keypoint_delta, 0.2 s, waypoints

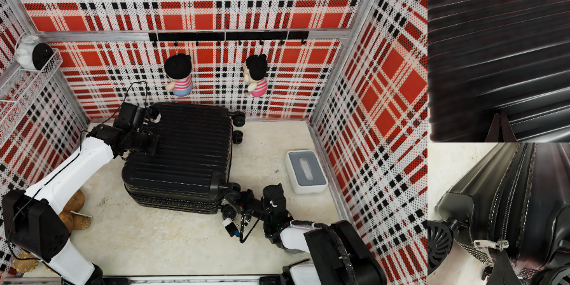R 46 772 391, -79 30 53, -28 -95 12, 0. L -211 654 537, 22 80 56, 93 0 -36, 0. Camera 885, 0 77 64, 100 1 0

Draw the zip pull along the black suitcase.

R484502481519521510518522515 L502515500496509486496509486
